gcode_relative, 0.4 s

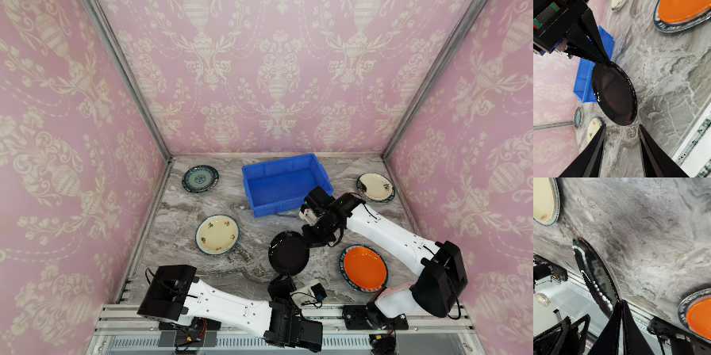R 193 -85 141, -9 34 -94, 25 -90 -35, 4. L 85 -14 142, 82 -21 -54, -58 -38 -72, 42. Camera -115 51 893, 63 0 -78, 0 -100 0

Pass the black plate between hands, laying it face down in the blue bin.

T1 G91 G1 X5.6 Y-2.3 Z4.3 A-0.8 B-0.4 C-0.4 S0.0
T2 G91 G1 X-0.1 Y-0.5 Z0.2 A0.0 B0.0 C0.0 S42.5
